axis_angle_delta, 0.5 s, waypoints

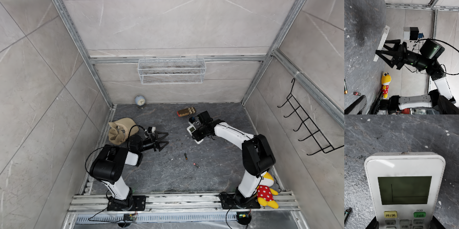R 377 -109 87, 30 28 -91, 63 -78 -3, 54. L 310 91 165, 34 -94 -2, 4 -1 100, 91. Camera -105 55 907, 63 0 -78, -1 -100 -1

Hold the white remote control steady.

right position: 0.7 3.0 4.0; rotation: 0.12 -0.74 0.66 30.3; gripper: 4.3
left position: 0.2 0.0 0.3; rotation: -0.21 -0.96 0.19 0.4; gripper: 9.2
